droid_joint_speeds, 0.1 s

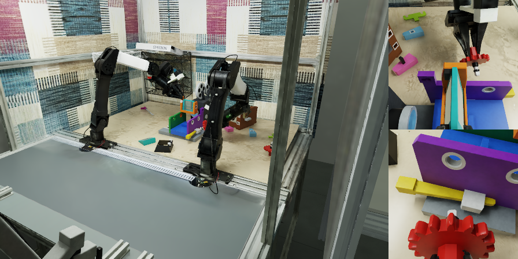R joints 0 105 68 -63 -51 -109, 291 -177 84, -12 78 -61, 98 19 6, 20. L joints -22 102 82 -36 56 52, 340 18 200, -3 -88 -47, -100 3 0, 14. Camera -864 -705 576, 82 44 -37, 47 -88 0

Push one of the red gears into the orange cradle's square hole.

[-0.06, 0.25, 0.17, -0.05, -0.41, 0.10, 0.93, 0.00, 0.00, 0.00, 0.00, 0.00, 0.00, 1.00]
